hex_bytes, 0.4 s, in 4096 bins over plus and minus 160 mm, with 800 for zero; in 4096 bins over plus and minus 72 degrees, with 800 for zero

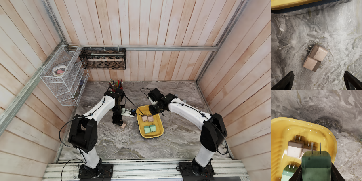R 134 752 431, -13 94 31, 92 -1 39, 42. L -97 771 376, 17 98 -6, -4 -6 -100, 89. Camera 880, 0 77 63, 100 0 0

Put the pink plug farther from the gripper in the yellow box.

70C7308287C07F9872FFF7A77E39DA7A78539FA0D8
